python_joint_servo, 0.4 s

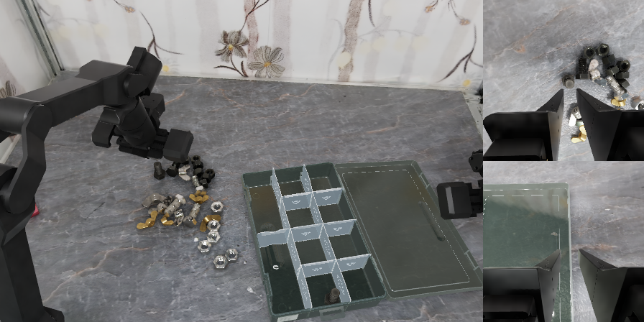R joints -24 93 55 -31 -24 -31, 345 -380 65, 47 24 -85, 23 -96 -14, 22. L joints -11 110 84 -51 0 -1, 405 226 77, 23 -4 -97, -17 -98 0, 16. Camera -120 2 701, 64 5 -76, 8 -100 0
right.servo_j([-0.417, 1.622, 0.967, -0.541, -0.415, -0.534])
right.gripper.move(0.022)
left.servo_j([-0.195, 1.916, 1.471, -0.886, -0.003, -0.019])
left.gripper.move(0.016)

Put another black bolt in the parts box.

right.gripper.move(0.023)
left.servo_j([-0.202, 1.926, 1.443, -0.848, -0.006, -0.022])
left.gripper.move(0.023)
